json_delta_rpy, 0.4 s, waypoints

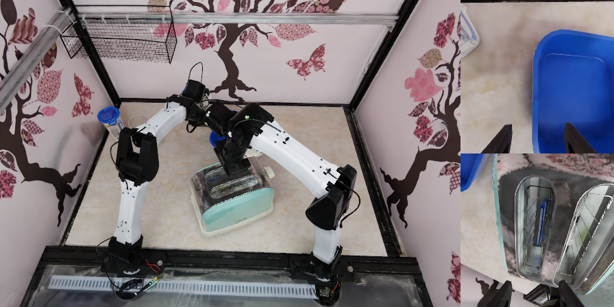R 228 3 245, 11 21 -97, -87 -45 -19, 46. L 532 88 108, 44 -32 -84, -23 -94 24, 51. Camera -170 -23 890, 57 2 -82, 3 -100 -1

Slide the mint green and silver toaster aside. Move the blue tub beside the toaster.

{"right": {"position": {"x": -3.3, "y": -4.6, "z": -1.6}, "rotation": {"roll": -1.5, "pitch": 1.1, "yaw": -0.5}}, "left": {"position": {"x": 0.9, "y": 2.2, "z": -0.7}, "rotation": {"roll": -0.1, "pitch": 0.5, "yaw": -0.6}}}
